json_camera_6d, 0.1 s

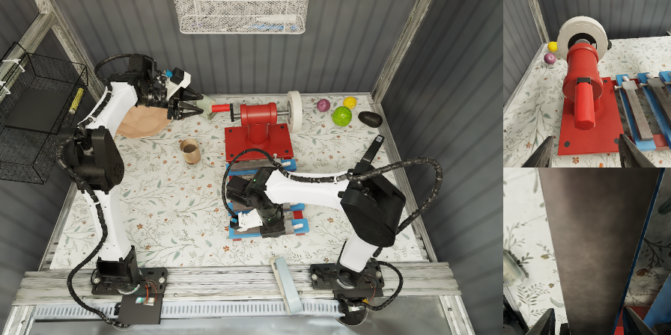R 69 176 843, 20 53 83, -8 -83 55, 49. L -160 -193 865, 94 9 32, 8 88 -47, 54. Camera 863, -1 -54 -84
{"right": {"position": [0.069, 0.176, 0.843], "rotation": [-0.977, 0.174, 0.128, -0.076, -0.833, 0.549], "gripper": 0.049}, "left": {"position": [-0.160, -0.193, 0.865], "rotation": [0.321, -0.465, -0.825, 0.077, 0.881, -0.466], "gripper": 0.054}}

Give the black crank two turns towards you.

{"right": {"position": [0.068, 0.168, 0.833], "rotation": [-0.981, 0.163, 0.107, -0.080, -0.836, 0.543], "gripper": 0.050}, "left": {"position": [-0.160, -0.193, 0.865], "rotation": [0.321, -0.465, -0.825, 0.077, 0.881, -0.467], "gripper": 0.054}}
